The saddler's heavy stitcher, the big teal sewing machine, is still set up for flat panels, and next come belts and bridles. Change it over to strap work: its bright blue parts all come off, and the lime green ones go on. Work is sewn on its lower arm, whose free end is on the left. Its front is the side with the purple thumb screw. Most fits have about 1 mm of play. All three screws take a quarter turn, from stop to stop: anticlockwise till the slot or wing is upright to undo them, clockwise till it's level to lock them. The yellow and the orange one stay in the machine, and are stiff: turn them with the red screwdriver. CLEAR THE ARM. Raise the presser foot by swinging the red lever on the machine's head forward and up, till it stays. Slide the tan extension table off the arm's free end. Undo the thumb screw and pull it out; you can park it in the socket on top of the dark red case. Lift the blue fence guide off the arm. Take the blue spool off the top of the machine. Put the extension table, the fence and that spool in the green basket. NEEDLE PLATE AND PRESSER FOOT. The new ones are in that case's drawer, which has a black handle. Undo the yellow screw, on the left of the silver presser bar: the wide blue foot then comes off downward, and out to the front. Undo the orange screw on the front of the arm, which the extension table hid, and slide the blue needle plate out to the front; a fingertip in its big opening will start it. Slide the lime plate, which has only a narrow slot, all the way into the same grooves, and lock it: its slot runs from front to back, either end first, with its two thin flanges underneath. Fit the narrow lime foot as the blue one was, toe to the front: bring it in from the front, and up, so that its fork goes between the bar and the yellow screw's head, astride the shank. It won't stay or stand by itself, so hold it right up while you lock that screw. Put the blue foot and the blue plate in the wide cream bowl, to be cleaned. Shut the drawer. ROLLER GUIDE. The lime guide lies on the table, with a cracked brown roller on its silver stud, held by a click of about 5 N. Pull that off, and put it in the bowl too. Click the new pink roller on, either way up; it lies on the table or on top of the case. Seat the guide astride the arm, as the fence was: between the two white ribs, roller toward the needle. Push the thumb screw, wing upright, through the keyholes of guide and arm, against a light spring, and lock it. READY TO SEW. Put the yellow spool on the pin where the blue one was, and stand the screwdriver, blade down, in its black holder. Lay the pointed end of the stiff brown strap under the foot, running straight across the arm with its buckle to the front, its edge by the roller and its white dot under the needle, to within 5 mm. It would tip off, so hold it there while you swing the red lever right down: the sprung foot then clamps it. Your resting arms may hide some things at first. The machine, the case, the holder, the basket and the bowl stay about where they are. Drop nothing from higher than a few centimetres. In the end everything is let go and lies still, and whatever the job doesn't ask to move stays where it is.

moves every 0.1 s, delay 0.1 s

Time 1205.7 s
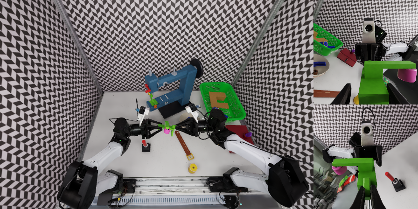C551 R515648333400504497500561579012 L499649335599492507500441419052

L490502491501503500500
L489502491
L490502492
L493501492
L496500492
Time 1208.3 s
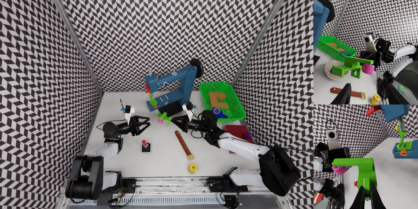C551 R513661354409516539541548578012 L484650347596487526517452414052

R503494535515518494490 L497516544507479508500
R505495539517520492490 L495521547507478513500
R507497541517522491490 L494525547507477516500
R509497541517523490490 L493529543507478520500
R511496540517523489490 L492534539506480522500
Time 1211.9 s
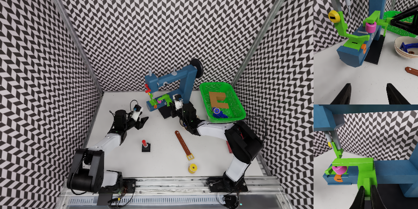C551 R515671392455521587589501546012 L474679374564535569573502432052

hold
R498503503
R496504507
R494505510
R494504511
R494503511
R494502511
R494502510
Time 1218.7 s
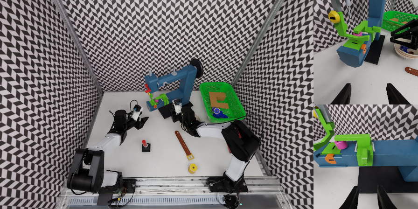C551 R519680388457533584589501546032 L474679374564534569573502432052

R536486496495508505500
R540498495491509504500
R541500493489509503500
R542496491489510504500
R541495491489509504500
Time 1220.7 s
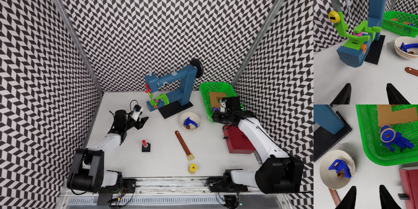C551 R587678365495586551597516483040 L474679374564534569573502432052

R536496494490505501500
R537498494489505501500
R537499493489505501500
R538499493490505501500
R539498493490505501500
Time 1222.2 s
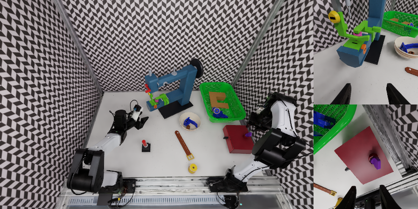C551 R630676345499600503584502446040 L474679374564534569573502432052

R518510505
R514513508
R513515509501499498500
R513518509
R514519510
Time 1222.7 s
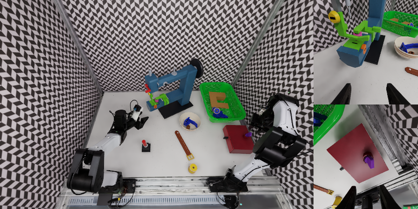C551 R632677343499600499584500445040 L474679374564534569573502432053

R514520510
R514519511
R514516511502499498500
R514513511503499498500
R513512511503499498500
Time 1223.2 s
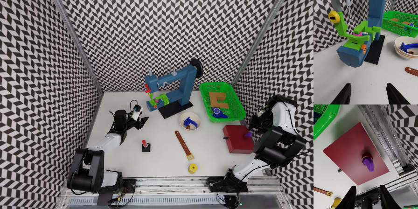C551 R632680343499600498583500445040 L474679374564534569573502432053

R512511511502499498500
R511511511502499498500
R511511510502499498500
R510509509
R508505507
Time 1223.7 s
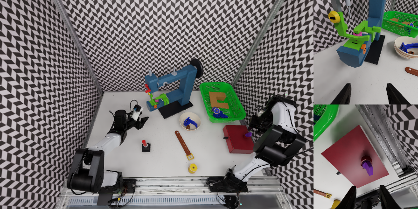C551 R634683344499600499584500445040 L474679374564534569573502432053

R505502504
R502500502
hold
hold
hold
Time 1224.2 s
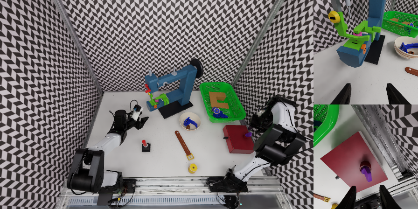C551 R636683345501600500584499446040 L474679374564534569573502432053

R498507499
R497514499
R497513499
R498512502
R500510504
R499511503
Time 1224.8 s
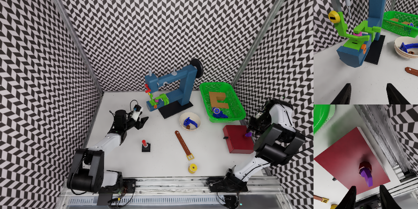C551 R635689344500600498584499446040 L474679374564534569573502432053

R499506503
R499505503
R499505503
R498507502
R498506502
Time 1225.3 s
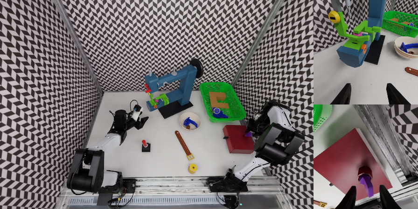C551 R635692344500600499584499446040 L474679374564534569573502432053

R498506503
R498503503
R498501502
R498499503
R498499502
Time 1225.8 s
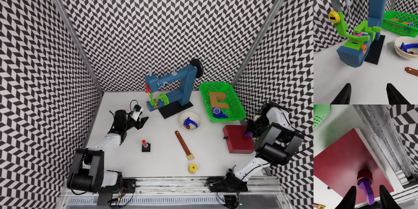C551 R635694344500600499584499446040 L474679374564534569573502432053

R498498502
R497499501
R497499501
R498499501
R499497501
R500497500
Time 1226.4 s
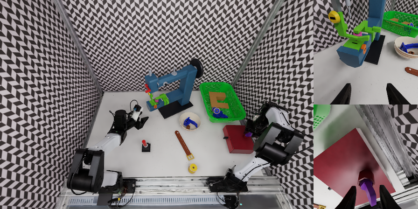C551 R634695345500600499584499445040 L474679374564534569573502432053

R500497500
R500497500
R500497500
R500498500
R500498500
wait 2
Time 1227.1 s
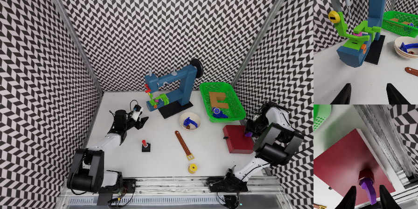C551 R634694345501600500583499445040 L474679374564534569573502432053

hold
R500500500500500500460
R500500500500500500460
R500500500500500500483
R501501499500500500494
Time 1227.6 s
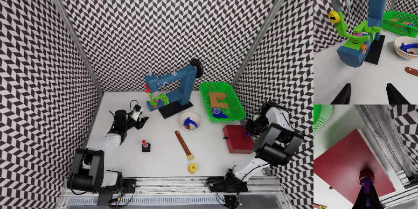C551 R634694345501600500584500445007 L474679374564534569573502432053

R501501499500500500494
R501501500500500501494
R500492500
R500484500501500500494
R500476501
R501470501
R500468500
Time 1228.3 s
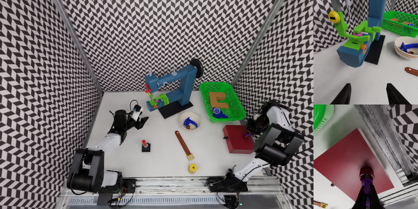C551 R634690345501600500584499445007 L474679374564534569573502432053

R498468498
R497478497
R497486497
R498493497
R499495499
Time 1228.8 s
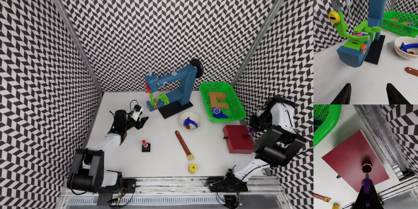C551 R634683345501600500584499445007 L474679374564534569573502432053

R500495501
R501495501
R501495502
R501497501
R501498500
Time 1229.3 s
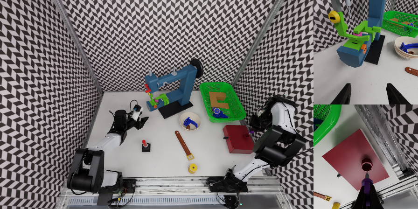C551 R634682345501600501584499445007 L474679374564534569573502432053

hold
hold
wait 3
R494499502502498499494
R487499504505497499494
R475499508509495498494
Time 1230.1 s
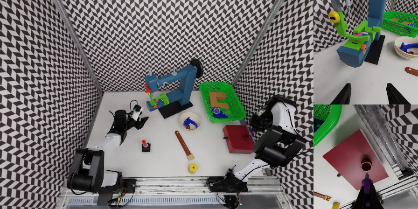C551 R634680345502600502584499445007 L474679374564534569573502432053

R464501511512494498494
R456503516515492499494
R456504519518493499494
R464504519517495500494
R465505521518494500494
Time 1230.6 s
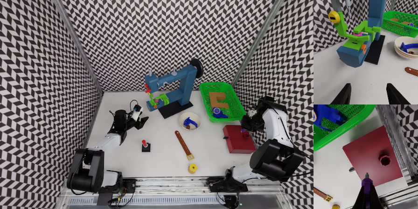C551 R617679346505598519590504457007 L474679374564534569573502432053

R464506524519493501494
R469507522517494501494
R468504526518494502494
R466503530520493501494
R471503527517494502494
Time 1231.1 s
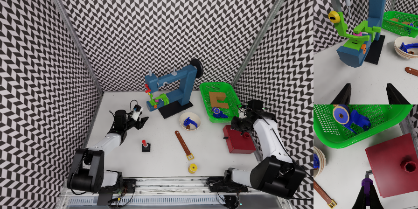C551 R605680351503592538595510469007 L474679374564534569573502432053

R469502529518493502494
R469500534519493502494
R471502531517493502494
R467501533518492502494
R467499535519492503494
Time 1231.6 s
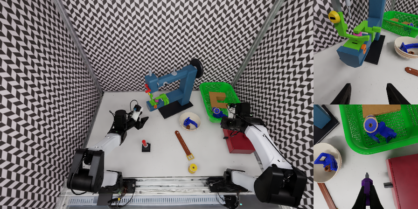C551 R593681359496585553598515483007 L474679374564534569573502432053

R467498533519492503494
R465498534519492503494
R464498535520492503494
R464499534519492503494
R462502533519493502494
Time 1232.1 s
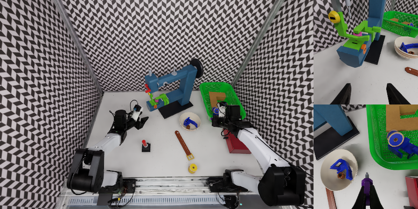C551 R578682367486573567598518501007 L474679374564534569573502432053

R461503532520493502494
R462503529519493503494
R461501528521493503494
R459498527523493503494
R462497523521494503494
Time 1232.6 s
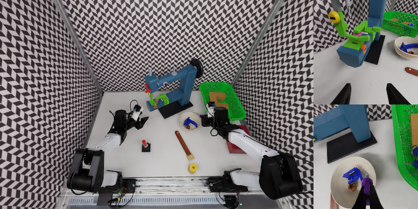C551 R565685374477562575597517515007 L474679374564534569573502432053

R461493521523494504494
R460489521525494504494
R464490517523495504494
R462489516523495504494
R461485516525495504494
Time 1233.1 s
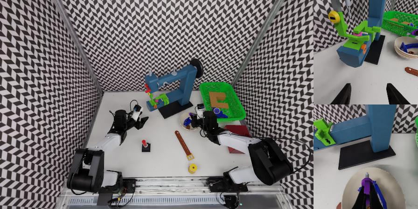C551 R548687379467544583594514530007 L474679374564534569573502432053

R464485514523495504494
R462487511523495504494
R461487511525496505494
R462488510524496505494
R460488508524496505494
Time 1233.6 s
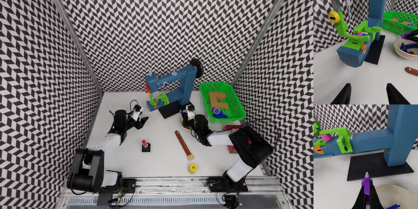C551 R532690383459527587591507541007 L474679374564534569573502432053

R463480509525497507494
R464478508524497508494
R477480504518498507494
R484482506514499506494
R488484509512500506494
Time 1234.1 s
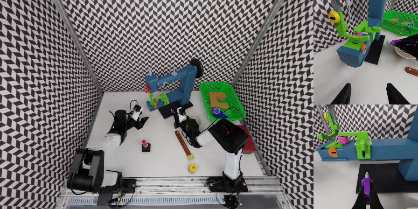C551 R521689385454510588589501546007 L474679374564534569573502432053

R486490511510500505494
R489498505506500504494
R492500503504500503494
R494498503504500503494
R494498506503500503494
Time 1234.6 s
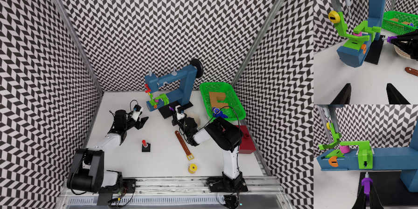C551 R518686389454503589589501546007 L474679374564534569573502432053

R494500507503500502494
R495502507
R495506507
R496509503
R497510501
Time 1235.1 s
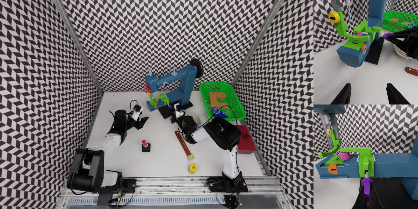C551 R516684392454500589589501546007 L474679374564534569573502432053

R498509499
R498509499
R498508499
R498508499
R498506499
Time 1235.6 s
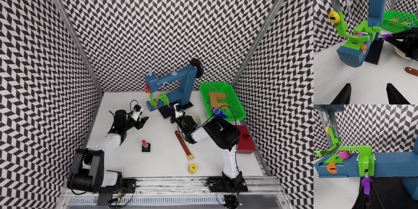C551 R516686392454502589589501546007 L474679374564534569573502432053

hold
R500495499
R500494500
R500497500
hold
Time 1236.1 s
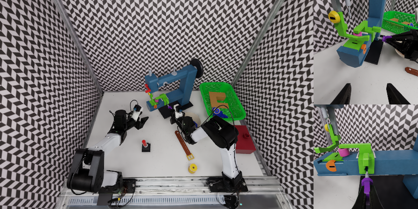C551 R516686392454500589589501546007 L474679374564534569573502432053

hold
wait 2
R499501502
R497502504
R495502506
R495504507
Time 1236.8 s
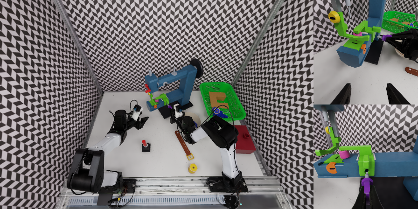C551 R515685393454499589589501546007 L474679374564534569573502432053

R497505505
R499506503
R499507501
R499507500
R499507500
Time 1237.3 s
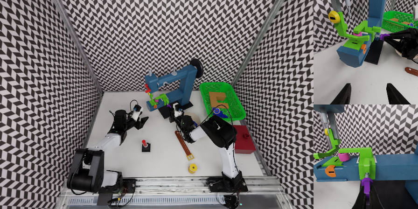C551 R514685394454498589589501546007 L474679374564534569573502432053

R500506501
R500504501
R500502500
hold
hold
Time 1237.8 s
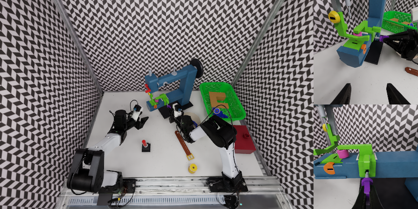C551 R514687394454501589589501546007 L474679374564534569573502432053

hold
R499500502
R498501504
R498500504
R499501502
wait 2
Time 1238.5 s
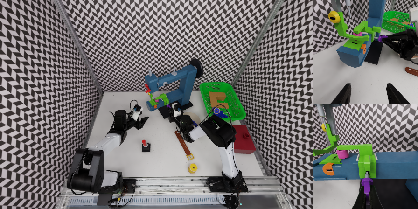C551 R513687395454500589589501546007 L474679374564534569573502432053

R499500502
R498500504
R497500505
R497501505
R497502505
R498502505
R498501505
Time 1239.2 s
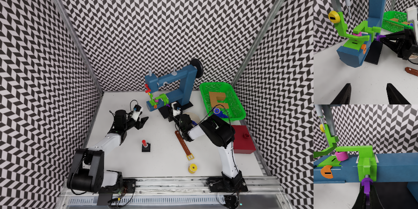C551 R512687397454500589589501546007 L474679374564534569573502432053

R497501505
R497501506
R497501506
R497502505
R497501506
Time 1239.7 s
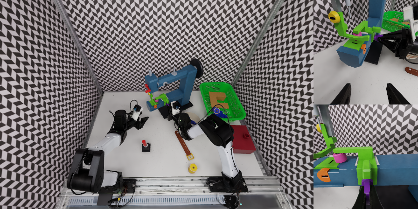C551 R511687399454500589589501546007 L474679374564534569573502432053

R498502505
R498501504
R498502503
R499501503
R499502503
R499502503
R498502503
R498502503
R498501503500499500509
R499502503
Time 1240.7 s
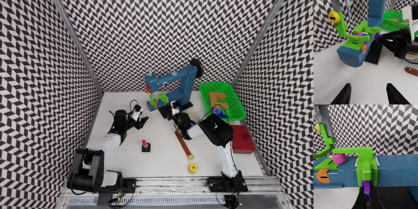C551 R511687399454500589589501546007 L474679374564534569573502432053

R498501503
R499501503
R499501503
R498501503496499507500
R498502503492499514500
R498501503489498520500
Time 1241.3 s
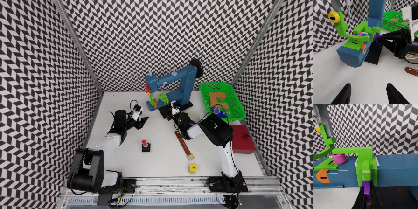C551 R511687399454499589589506546008 L474679374564534569573502432053

R498501503487498523500
R497501502486498525500
R497501502486498526500
R497500502486498527500
R497501502486498527500
